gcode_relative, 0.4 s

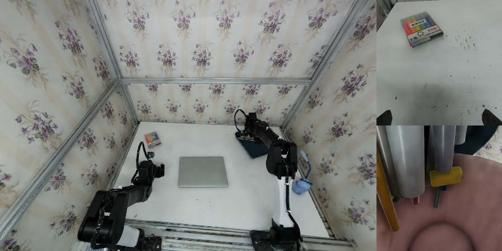R 536 -436 106, 28 -75 -60, 82 -14 55, 86. L 376 270 76, 86 0 -51, -4 -100 -7, 95. Camera -91 62 862, 70 0 -71, -3 -100 -3

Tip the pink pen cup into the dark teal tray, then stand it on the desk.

T1 G91 G1 X-15.0 Y-20.9 Z6.4 A-2.1 B1.7 C0.4 S79.6
